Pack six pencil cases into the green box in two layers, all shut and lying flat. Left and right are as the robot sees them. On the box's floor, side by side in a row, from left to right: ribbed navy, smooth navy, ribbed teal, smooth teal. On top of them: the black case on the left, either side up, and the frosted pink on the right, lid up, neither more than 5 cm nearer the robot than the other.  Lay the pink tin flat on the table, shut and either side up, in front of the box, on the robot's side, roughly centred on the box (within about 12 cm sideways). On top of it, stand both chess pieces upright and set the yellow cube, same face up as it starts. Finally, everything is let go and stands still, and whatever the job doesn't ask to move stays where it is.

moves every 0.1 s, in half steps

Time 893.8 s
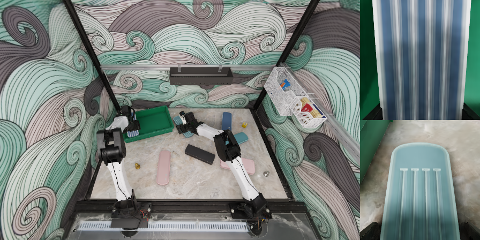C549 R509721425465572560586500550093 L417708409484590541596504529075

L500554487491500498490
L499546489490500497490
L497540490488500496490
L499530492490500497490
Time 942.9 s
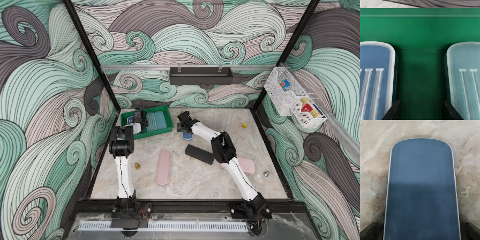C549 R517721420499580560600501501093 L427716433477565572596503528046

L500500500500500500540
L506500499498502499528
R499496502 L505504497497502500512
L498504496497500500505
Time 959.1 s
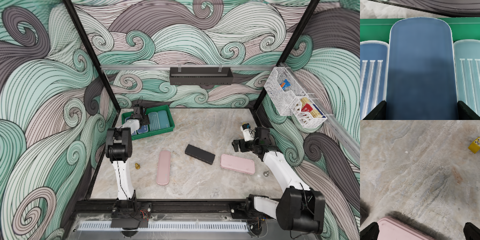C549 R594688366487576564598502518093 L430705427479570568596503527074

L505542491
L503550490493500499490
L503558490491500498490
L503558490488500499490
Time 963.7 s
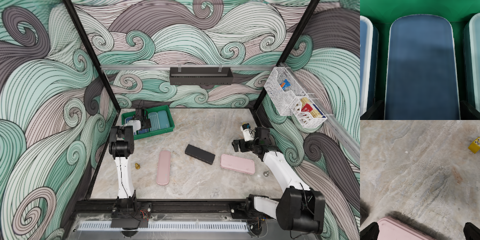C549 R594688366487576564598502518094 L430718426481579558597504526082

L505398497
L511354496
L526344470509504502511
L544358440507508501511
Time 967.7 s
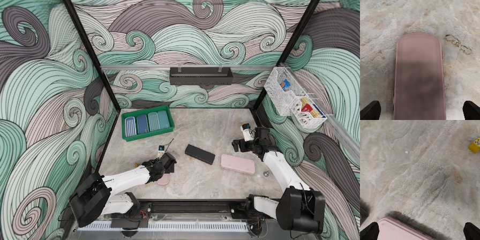C549 R594688366487576564598502518094 L477707344500579562600501498093

L494504501503498505500
L494504501503498505500
L494504501503498505500
L494502501
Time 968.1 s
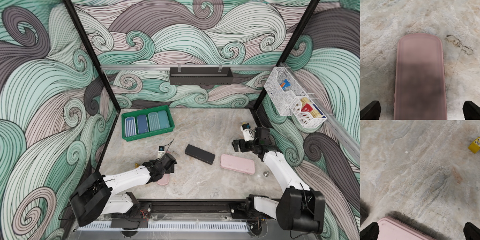C549 R594688366487576564598502518094 L477708344499578563600503498093

L496502499
hold
hold
hold
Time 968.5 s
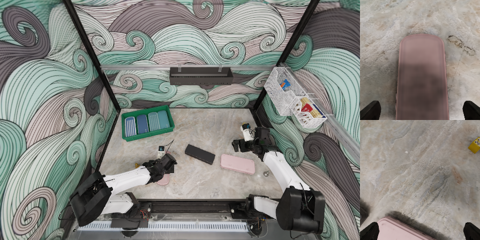C549 R594688366487576564598502518094 L476708344498577563600504499093

hold
L503510502
L508520506
L506530505
L506530505
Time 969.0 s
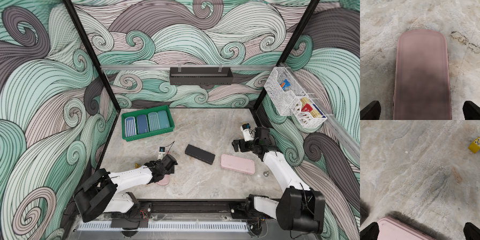C549 R594688366487576564598502518094 L476712344497578562600505499093

L506522505
L508512506
L506508505
L505510504
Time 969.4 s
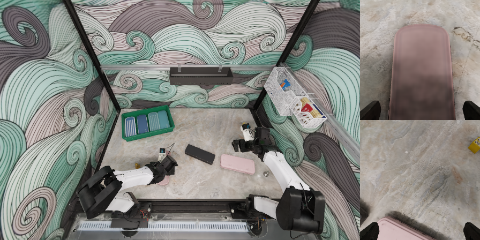C549 R594688366487576564598502518094 L476715344497578563600505499093

L503512500
L501514498
L501512498
L502506501
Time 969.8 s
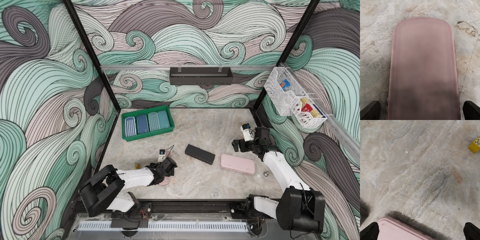C549 R594688366487576564598502518094 L476717344497578563600505499093

L503502502
L505498504
L503498502
hold
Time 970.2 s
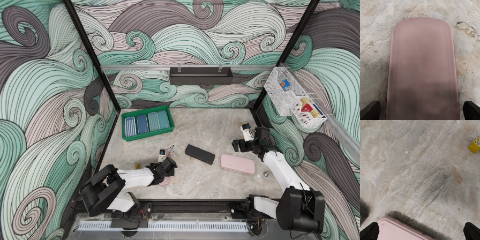C549 R594688366487576564598502518094 L476718344498578563600504499093

hold
L502500501500500500460
L502500501500500500460
L502500501500500500460
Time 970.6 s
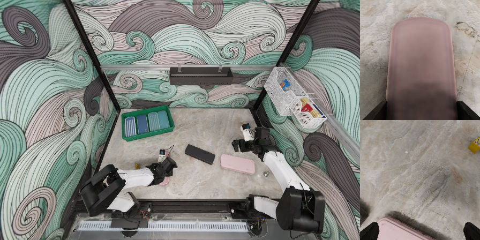C549 R594688366487576564598502518094 L476718344498577563600504499074

L500500500500500500460
L502498501500500500460
L502498501500500500460
L500470500
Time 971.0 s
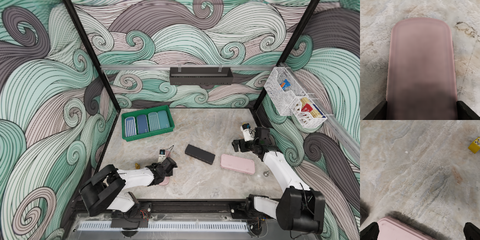C549 R594688366487576564598502518094 L476718344498578563600504499074

L497440500
L492402519500498500490
L490376543
L480396561500496500490
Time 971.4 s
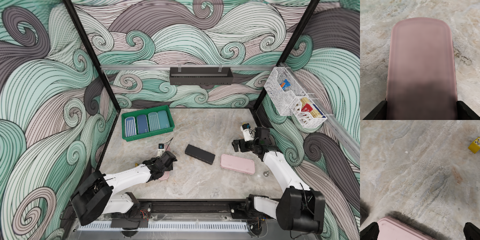C549 R594688366487576564598502518094 L476703349497575566600501502074

L472430562496498505490
L471458556492500507490
L476470563493502505490
L482470575
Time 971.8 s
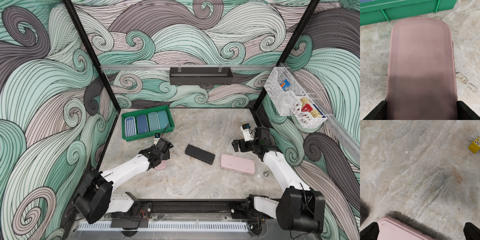C549 R594688366487576564598502518094 L471696360491576564600505508074

L486470583500504500490
L488470587502504497490
L493470591505502497490
L492468595507502495490
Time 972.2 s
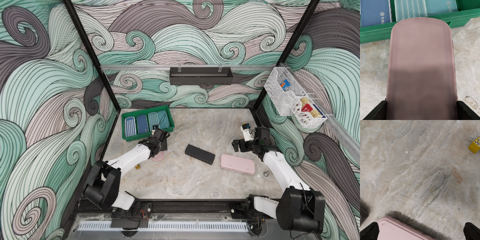C549 R594688366487576564598502518094 L466695371488577562599506511074

L492466598509502495490
L490466601509502495490
L488466600509502495490
L490468601509502495490
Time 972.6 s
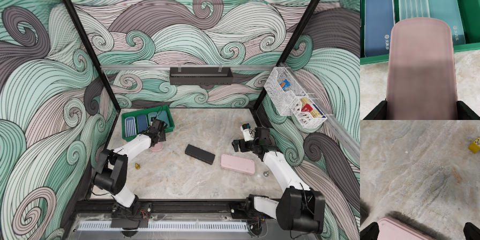C549 R594688366487576564598502518094 L463693387485576563599507515074

L487468601509500495490
L487468601509500495490
L485468600509500495490
L483470596508500496490
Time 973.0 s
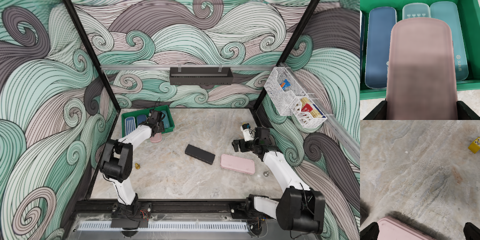C549 R594688366487576564598502518094 L460691400483575564598505519074

L481472592507500498490
L480476591504500498490
L478480590504500498490
L479482585504498498490
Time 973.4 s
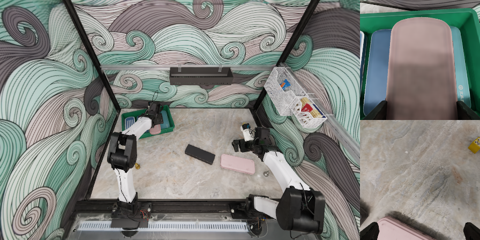C549 R594688366487576564598502518094 L457689415481573566597505523074

L478488584
L476490586501498498490
L477492578501498498490
L475506574501498498490
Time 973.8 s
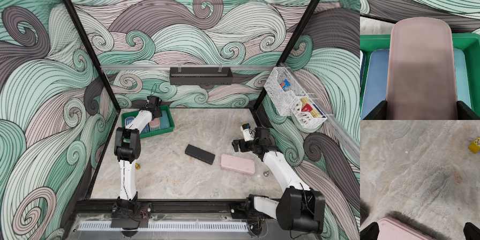C549 R594688366487576564598502518094 L453689429479571567596504527074

L476518570501498498490
L480518555
L486536535
L490542515
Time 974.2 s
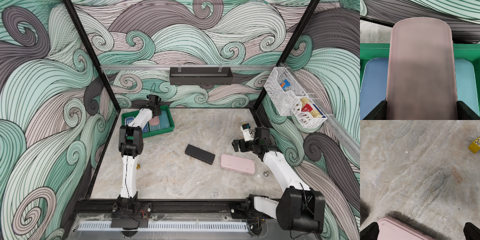C549 R594688366487576564598502518094 L450694438476572565595505529074

L496540512
L499534512
L503528502
L505518497504504498490
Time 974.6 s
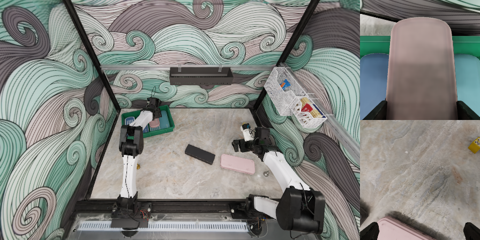C549 R594688366487576564598502518094 L450701437476573564595505529074

L507510491506504499490
L508492496507504498490
L506484492507504498490
L508484486504504498490
